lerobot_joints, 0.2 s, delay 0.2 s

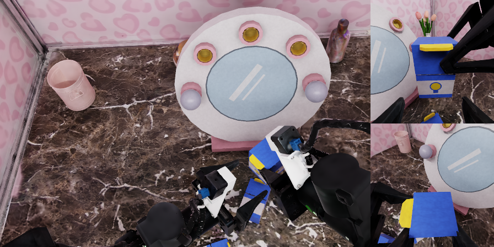R joints 47 64 47 -12 7 2, 266 -51 215, 66 55 -51, 65 -76 2, 47. L joints -51 87 19 67 -3 1, 254 -3 166, 66 -75 -4, -75 -66 0, 73. Camera 4 1 856, 47 15 -87, 7 -99 -13
{"right_j1.pos": 46.9, "right_j2.pos": 64.3, "right_j3.pos": 47.0, "right_j4.pos": -12.5, "right_j5.pos": 7.0, "right_j6.pos": 1.8, "right_grip.pos": 51, "left_j1.pos": -51.4, "left_j2.pos": 87.0, "left_j3.pos": 19.3, "left_j4.pos": 66.5, "left_j5.pos": -3.4, "left_j6.pos": 1.5, "left_grip.pos": 79}

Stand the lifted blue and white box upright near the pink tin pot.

{"right_j1.pos": 46.9, "right_j2.pos": 64.3, "right_j3.pos": 47.0, "right_j4.pos": -12.5, "right_j5.pos": 7.0, "right_j6.pos": 1.8, "right_grip.pos": 49, "left_j1.pos": -51.4, "left_j2.pos": 92.9, "left_j3.pos": 26.9, "left_j4.pos": 67.0, "left_j5.pos": -4.4, "left_j6.pos": 1.5, "left_grip.pos": 70}
